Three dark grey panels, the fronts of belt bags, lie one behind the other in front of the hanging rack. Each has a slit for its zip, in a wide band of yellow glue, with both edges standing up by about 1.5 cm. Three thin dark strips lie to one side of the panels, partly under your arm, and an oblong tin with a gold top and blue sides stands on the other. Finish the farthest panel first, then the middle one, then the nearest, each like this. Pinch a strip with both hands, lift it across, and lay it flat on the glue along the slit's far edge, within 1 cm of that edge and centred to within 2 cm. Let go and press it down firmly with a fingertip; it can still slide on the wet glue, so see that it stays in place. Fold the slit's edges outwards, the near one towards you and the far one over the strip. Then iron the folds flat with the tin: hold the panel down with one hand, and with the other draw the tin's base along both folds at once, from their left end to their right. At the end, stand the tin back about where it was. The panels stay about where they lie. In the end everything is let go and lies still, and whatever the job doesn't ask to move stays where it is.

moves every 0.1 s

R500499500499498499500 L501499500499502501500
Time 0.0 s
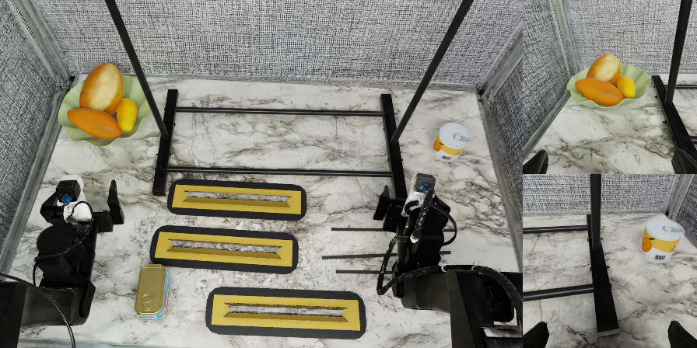C560 R580702357519533592598496481092 L412690353487511599599508512093

R500499500497496498500 L503499500498504502500
R501497499493492495500 L508497499496509504500
R502492499491488492500 L514493499494513506500
R503489500489484490500 L522492499492517507500
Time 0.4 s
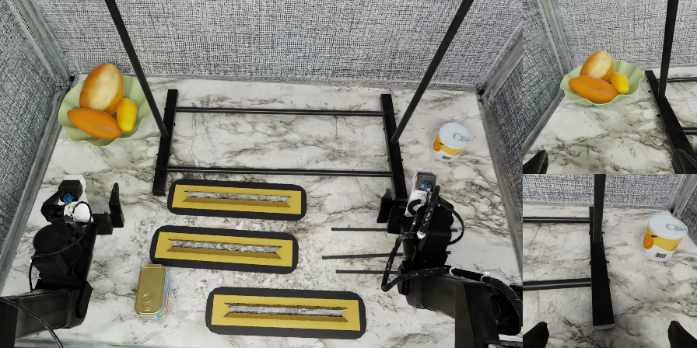C560 R582701356515538591599491487092 L414689352494514599599511504093

R502493499486480489500 L530495499490520508500
R501500495483478488500 L539501498488521509500
R501504491482477488500 L547507495486522510500
R496506491486482492500 L537507495489517508500
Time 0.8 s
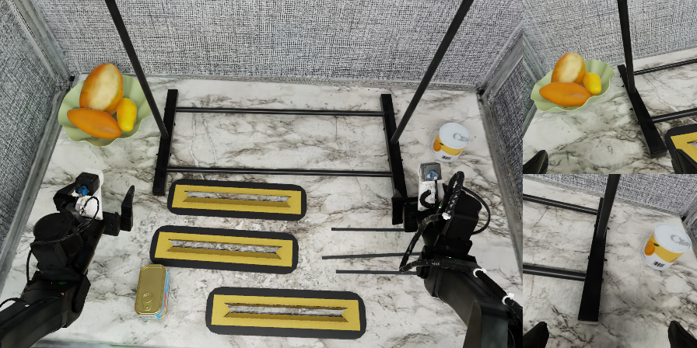C560 R586699356506548587598479505092 L425688352511523597597517484093

R497505491487483493500 L536506495491515507500
R498504491487483493500 L537504495492513507500
R501499493489484493500 L539499496493513506500
R504497493491485492460 L541495496495512506460
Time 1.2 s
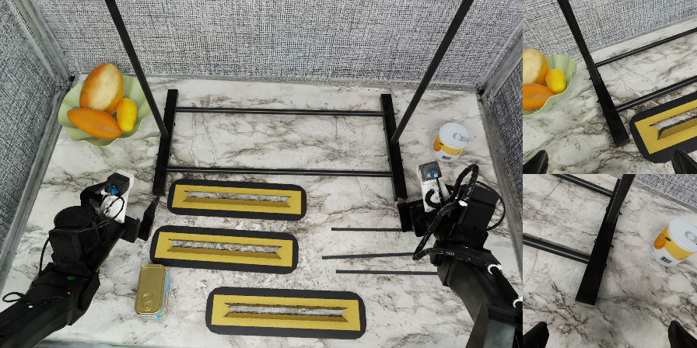C560 R587700354498558581594474521083 L437691350525534591592520468084

R502499492490484493460 L539495496495511506460
R503501491489484493460 L541497496495511506460
R505501491489484493471 L540498497495510507470
R504504490489484494480 L540501497494509507480
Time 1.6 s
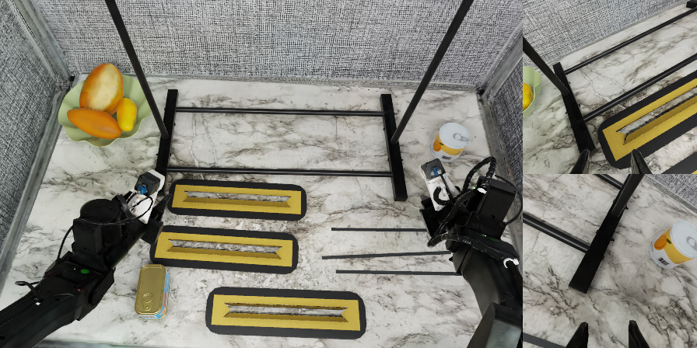C560 R591698353494565576588468534027 L452690348536540584586522453027

R503508488488484494495 L541503497494509507494
R499507490490488497500 L526502499495506505500
R500506491491488497500 L526502499496505505500
R502505491491488496500 L531501499496506506500
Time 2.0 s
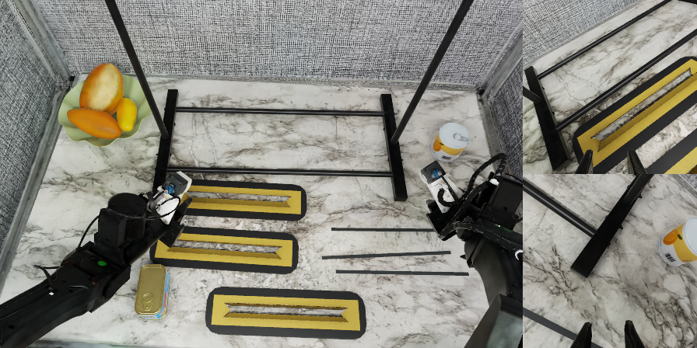C560 R592700351490571570583467545024 L462692347541546579581523445024

R505504491490487495500 L541501498496508506500
R502503492492489497500 L530499499497506504500
R502504491492489497500 L528500499497505504500
R502506489491488497500 L531502499496506505500
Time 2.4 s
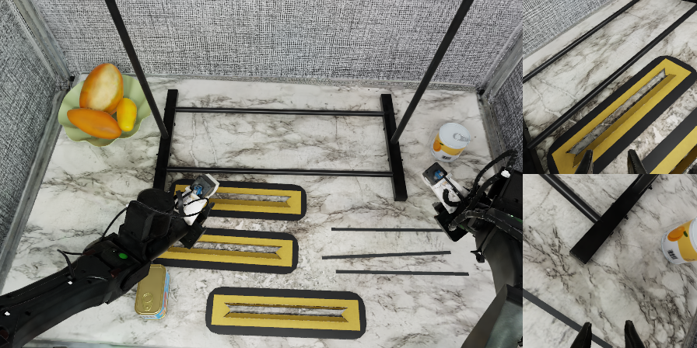C560 R596700350489577563575465556024 L475693346546552572573523436024

R505506489490487497500 L541502499495508505500
R502504492492490498500 L531500499497506504500
R501504491492490498500 L529502498497506504500
R501505489490489498500 L531504497496507505500
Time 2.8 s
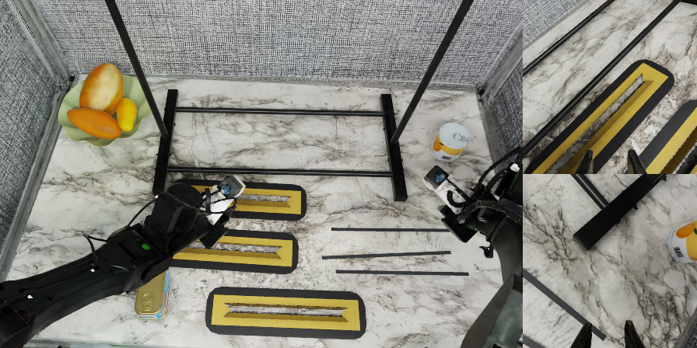C560 R598701349487581557568466565024 L486694345550557565567523429024

R505506489489488497500 L541504497495509505500
R504505490491491497500 L531502498496507504500
R504507488490490497500 L530503497496507504500
R505508486489490496500 L533506495495508505500
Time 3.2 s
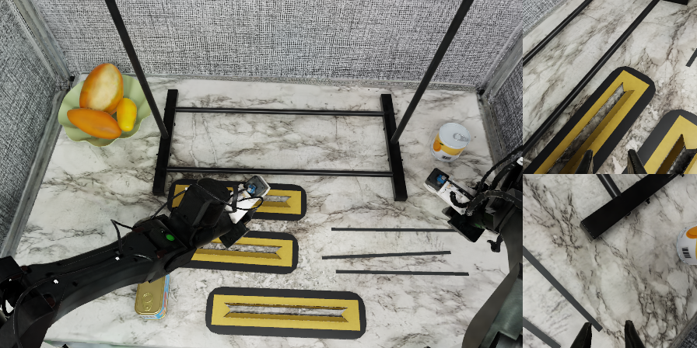C560 R600701348486585550560467573024 L496696345552562559560522424024

R508508487488489495500 L543507494494511505500
R506507488490491496500 L533505493496509504500
R505508486489490496500 L531506493495510504500
R506509485488489495500 L533508493494511505500
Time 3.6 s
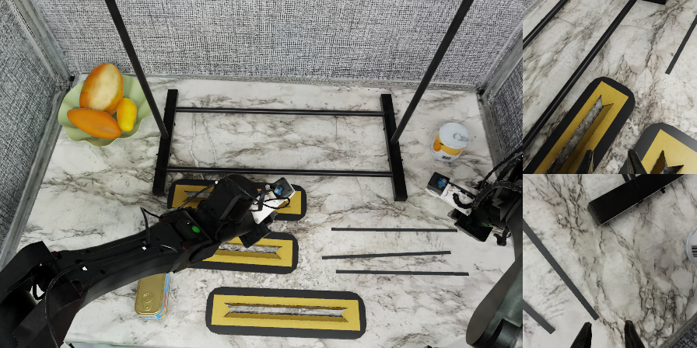C560 R603702346487589543551469580024 L507698344554566552553521418024

R508509485487488494500 L543509493493513506500
R509509485486487494500 L547512490492515506500
R509510483485486493500 L545515487491515507500
R508511483485487494500 L538515488492514507500
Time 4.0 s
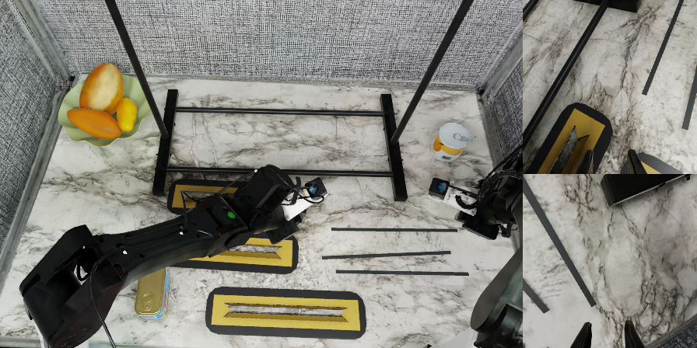C560 R606704346490593535540472587024 L521700344557571542542518411024

R507512482484486493500 L536518487491516508500
R507513482483485493500 L534519487490517508500
R505511484485487494500 L528517488491515507500
R504511484485487494500 L522519486491515508500
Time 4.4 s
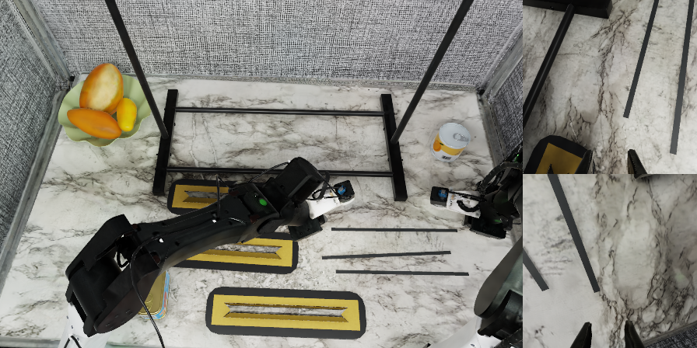C560 R611707344495597523525479594024 L534705343558577528528514405024

R502510484485487494500 L518519485491515508500
R500510486485487495500 L517517487491514507500
R498508487487490496500 L511515487492512506500
R497508487487490497500 L507515487492511506500
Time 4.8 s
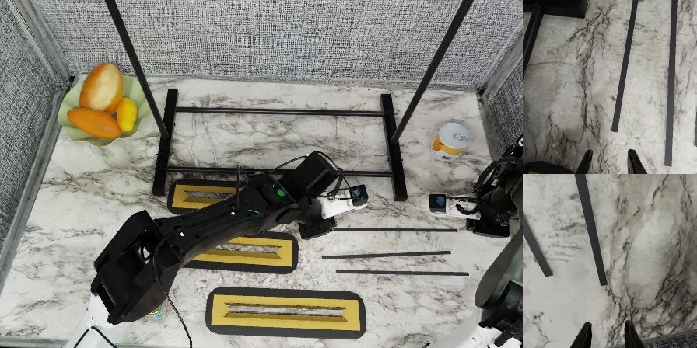C560 R613709343500599515515485598024 L539708342556581518518510402024

R497507488488491497500 L505514488493511506500
R497508489488491497500 L506514489493511505500
R496508489488491497500 L504514489493510505500
R496507488489492498500 L503514490493509505500
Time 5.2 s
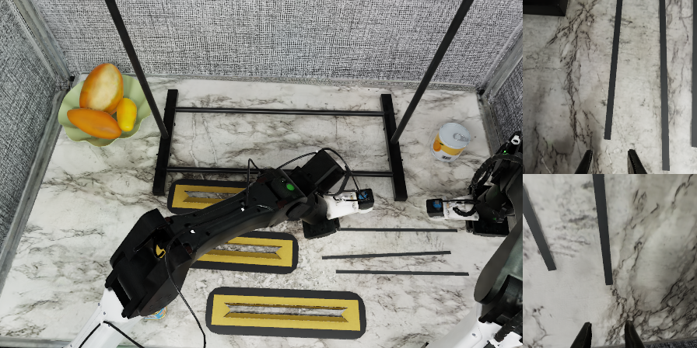C560 R613711342504599509508490599024 L541710341555583510510506401024

R496506489489492498500 L502513490493509505500
R496506489489493498500 L502512491493509504500
R496505490490494499500 L500511491494507504500
R495504489492496500500 L498509491495505503500
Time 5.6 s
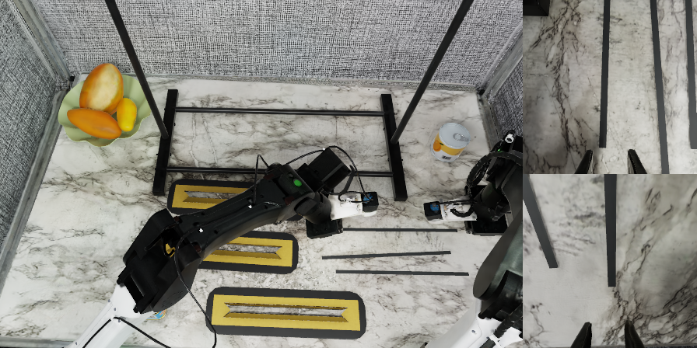C560 R613712342507600505502495600024 L543713340552585504503503400024

R495503489493497501500 L498507491496504502500
R495502489493498502500 L499505492496503501500
R494503490493498502500 L499505493497503501500
R494502490493498502500 L499505494497503501500
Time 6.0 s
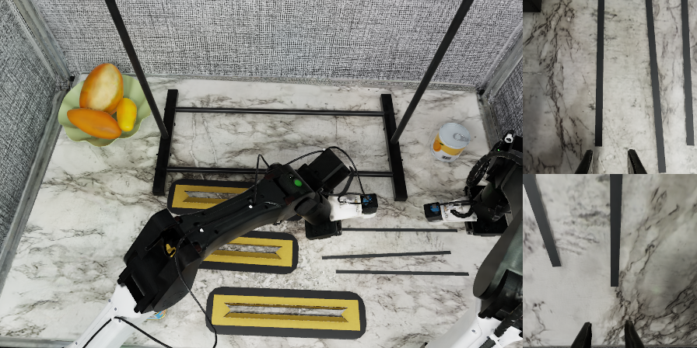C560 R613712342507600504501496600024 L543713339552585502502502400024

R495502491494499502500 L500504495497502501500
R495501493496499501500 L500503497
R497501496 L500501498
R499501498
